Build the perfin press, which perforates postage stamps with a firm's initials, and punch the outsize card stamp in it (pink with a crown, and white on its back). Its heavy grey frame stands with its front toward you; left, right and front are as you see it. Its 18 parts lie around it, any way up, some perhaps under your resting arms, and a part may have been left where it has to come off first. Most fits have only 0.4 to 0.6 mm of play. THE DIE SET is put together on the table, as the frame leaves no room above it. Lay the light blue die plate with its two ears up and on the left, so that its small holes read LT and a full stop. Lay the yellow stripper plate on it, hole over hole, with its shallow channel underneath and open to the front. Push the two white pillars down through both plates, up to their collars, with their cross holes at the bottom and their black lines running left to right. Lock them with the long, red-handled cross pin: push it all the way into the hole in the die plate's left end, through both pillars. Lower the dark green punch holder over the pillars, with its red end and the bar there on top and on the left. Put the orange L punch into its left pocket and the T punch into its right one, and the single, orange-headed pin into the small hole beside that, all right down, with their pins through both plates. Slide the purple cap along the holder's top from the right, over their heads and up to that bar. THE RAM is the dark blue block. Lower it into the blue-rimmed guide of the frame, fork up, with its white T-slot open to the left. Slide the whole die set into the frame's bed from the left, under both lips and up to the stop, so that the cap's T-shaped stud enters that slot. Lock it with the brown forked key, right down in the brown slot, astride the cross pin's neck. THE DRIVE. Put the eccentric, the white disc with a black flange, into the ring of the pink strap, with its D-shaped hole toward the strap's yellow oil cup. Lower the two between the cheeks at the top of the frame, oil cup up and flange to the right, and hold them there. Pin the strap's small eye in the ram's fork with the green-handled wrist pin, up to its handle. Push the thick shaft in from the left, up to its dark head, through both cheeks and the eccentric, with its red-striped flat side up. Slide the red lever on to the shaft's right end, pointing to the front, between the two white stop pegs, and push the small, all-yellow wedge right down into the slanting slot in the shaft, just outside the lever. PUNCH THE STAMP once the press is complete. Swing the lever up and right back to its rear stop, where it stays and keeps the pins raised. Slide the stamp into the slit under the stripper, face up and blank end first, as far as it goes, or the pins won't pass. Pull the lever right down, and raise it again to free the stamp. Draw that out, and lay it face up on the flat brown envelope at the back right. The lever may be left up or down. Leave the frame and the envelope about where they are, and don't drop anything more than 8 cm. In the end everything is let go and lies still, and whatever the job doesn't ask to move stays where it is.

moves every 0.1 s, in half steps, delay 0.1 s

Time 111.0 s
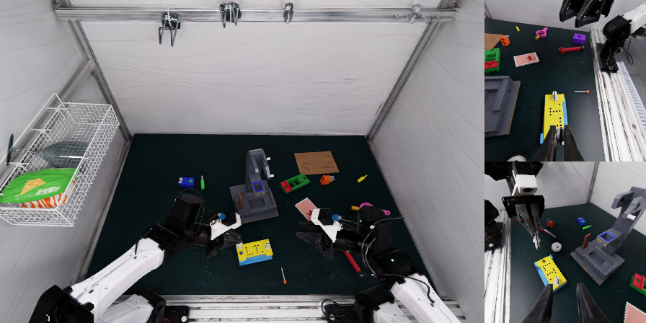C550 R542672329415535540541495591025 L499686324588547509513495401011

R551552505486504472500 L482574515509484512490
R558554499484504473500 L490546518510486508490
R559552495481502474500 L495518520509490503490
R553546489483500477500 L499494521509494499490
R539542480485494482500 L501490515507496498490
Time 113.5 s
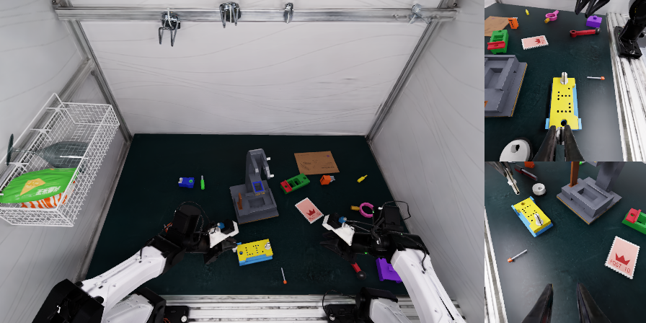C550 R563692329432564535546500589025 L496696326584551518521500402011

hold
hold
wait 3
L513502498
L522502499
L522502503
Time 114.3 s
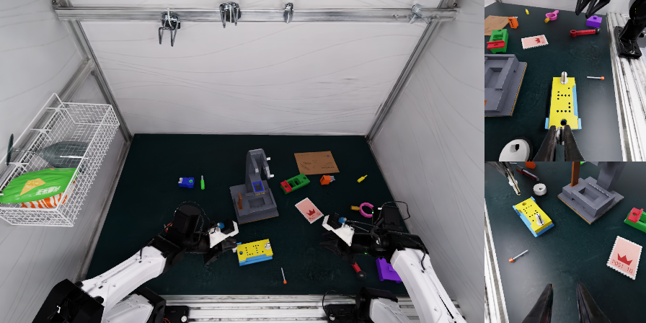C550 R563693329431564534546501589025 L497696326584551517520499402011

L521506507
L519506511
L519508511504498499490
L517508512
L511512510
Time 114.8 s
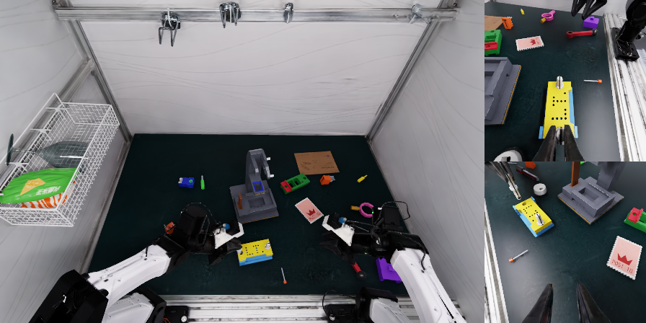C550 R563693329431564535546501589025 L501697326585551515519498402011

L507514509
L504514506
L501514503
L500516500
L498516499
